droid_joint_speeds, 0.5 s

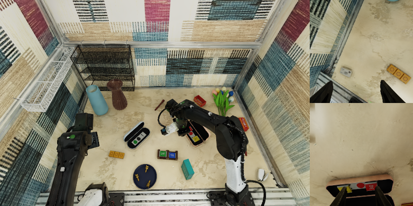R joints 35 118 95 -67 8 -70, 334 -100 64, 6 -13 -99, 97 26 2, 44. L joints 4 56 60 -69 -23 -12, 205 383 207, 35 42 -84, 40 -87 -28, 71. Camera -108 54 875, 63 0 -77, -1 -100 -1

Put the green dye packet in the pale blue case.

[0.25, -0.13, -0.16, 0.11, -0.10, 0.51, 0.52, 0.00, 0.00, 0.00, 0.00, 0.00, 0.00, 0.22]
